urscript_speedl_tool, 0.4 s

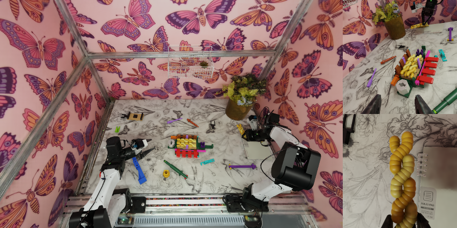R 440 796 463, -22 89 41, 98 21 7, 26. L -117 695 362, 86 18 48, 41 32 -85, 45. Camera 885, -1 78 63, 100 2 0

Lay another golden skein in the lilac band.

speedl(in_tool([-0.021, -0.139, -0.012, 0.44, -0.09, 0.15]), a=5) # right
rq_move(255) # right
speedl(in_tool([0.010, -0.012, 0.021, -0.02, 0.13, 0.44]), a=5) # left
rq_move(135) # left
